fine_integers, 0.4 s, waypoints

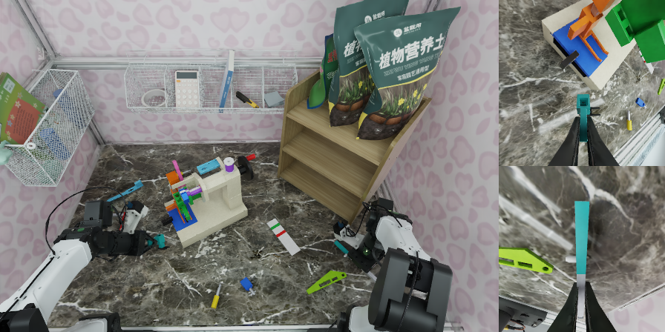R 197 -384 35, -2 -1 -100, 60 -80 -1, 10. L 246 237 91, 35 -49 -80, -25 -87 43, 8. Camera -122 -55 879, 64 0 -77, -1 -100 -1
19738,-38355,3540,-29771,-9988,324,970,24617,23659,9057,25822,-2143,5617,762

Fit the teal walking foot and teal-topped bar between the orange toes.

21133,-38026,3969,-28903,-12342,4,0,26642,20482,11035,23476,-6416,9427,0
